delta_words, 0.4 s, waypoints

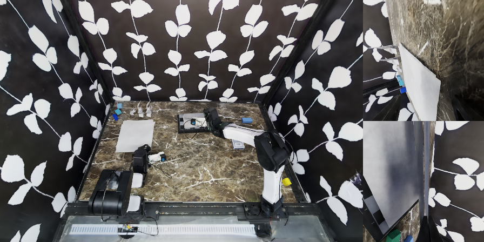R 181 768 637, 1 54 84, -5 -84 54, 1. L -188 843 440, -4 51 86, 1 86 -51, 67. Camera 885, 1 79 62, 100 -2 0

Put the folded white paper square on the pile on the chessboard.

R left 1 down 16 tipaway 0 close 1 L left 1 down 8 away 7 cw 1 open 1
